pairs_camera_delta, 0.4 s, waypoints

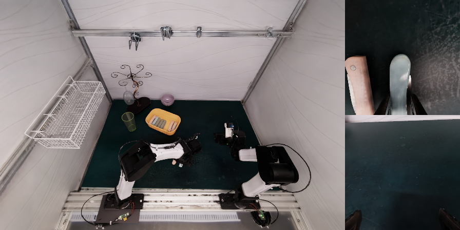R 334 130 951, -17 -34 92, 98 -4 17, 94. L 65 283 876, 4 46 89, 93 30 -20, 27. Camera 872, 1 -64 -77

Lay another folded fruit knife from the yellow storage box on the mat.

R: position x=+0 y=+0 z=+0 | L: position x=+7 y=-5 z=+1 rotation rx=+2.0 ry=+1.6 rz=-1.3 grip=+7
